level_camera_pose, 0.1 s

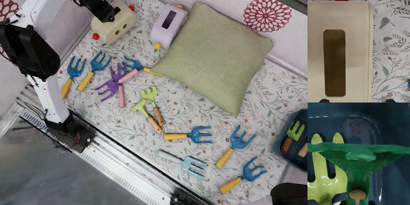R 638 685 -11, 33 94 5, 73 -22 -64, 18. L -191 598 492, 24 95 21, 69 -1 -73, 55. Camera 756, 0 98 20, 100 0 0
R659671247533594505573478436018 L452649373524595521569499427055

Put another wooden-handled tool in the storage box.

R658680249528596507575483436000 L452649373524595521569499427056
